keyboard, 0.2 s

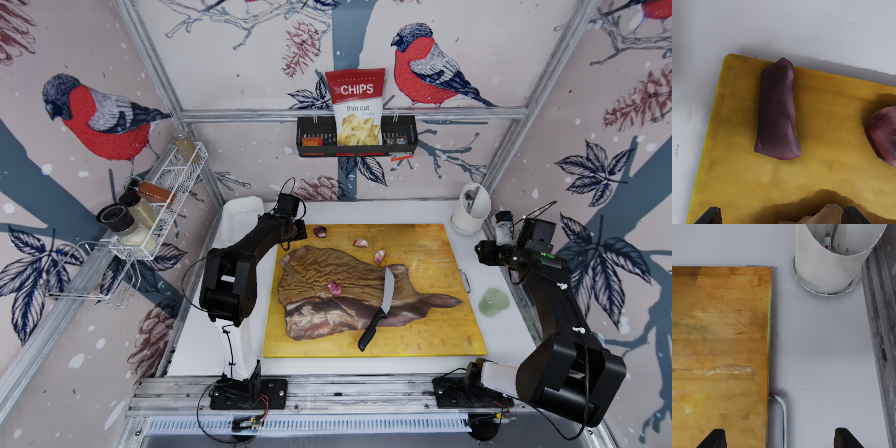R 452 679 473, 0 72 70, 100 0 0, 53. L -165 771 607, -3 85 53, 98 -8 18, 59. Camera 876, -1 76 65, 100 1 0

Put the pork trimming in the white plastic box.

L> d1
